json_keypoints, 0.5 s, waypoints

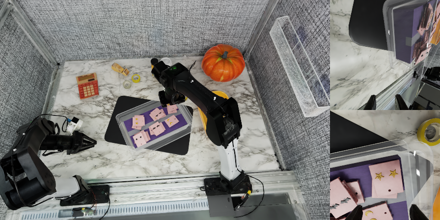R 361 -87 119, 11 -3 -99, 20 -98 5, 53. L 194 266 101, 12 -76 -64, 12 -63 77, 24. Camera -87 -25 889, 47 -3 -88, -6 -100 0
{"right": {"points": [347.5, -83.4, 238.7, 353.6, -51.4, 117.5, 368.1, -123.3, 121.5]}, "left": {"points": [179.6, 357.1, 178.0, 196.5, 252.2, 118.0, 191.3, 280.0, 84.2]}}

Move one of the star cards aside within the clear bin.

{"right": {"points": [364.8, -86.0, 197.0, 367.9, -52.0, 76.4, 393.3, -120.0, 79.8]}, "left": {"points": [179.8, 357.2, 177.9, 196.4, 252.1, 118.2, 191.2, 280.3, 83.8]}}
